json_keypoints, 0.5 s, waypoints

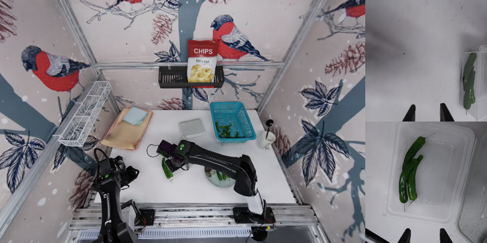R 221 97 138, 22 15 -96, 57 -82 0, 27. L 196 316 89, 50 -29 -82, 35 -80 49, 26. Camera -107 60 898, 64 -1 -77, -2 -100 0
{"right": {"points": [194.9, 78.5, 253.9, 207.9, 116.1, 138.3, 234.7, 77.4, 138.3]}, "left": {"points": [136.3, 350.3, 187.0, 204.1, 297.3, 100.2, 188.1, 334.0, 77.5]}}

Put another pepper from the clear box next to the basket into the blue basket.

{"right": {"points": [195.7, 81.9, 242.8, 206.7, 118.1, 126.6, 233.2, 80.0, 126.5]}, "left": {"points": [136.4, 350.3, 187.1, 204.2, 297.3, 100.3, 188.2, 334.1, 77.6]}}
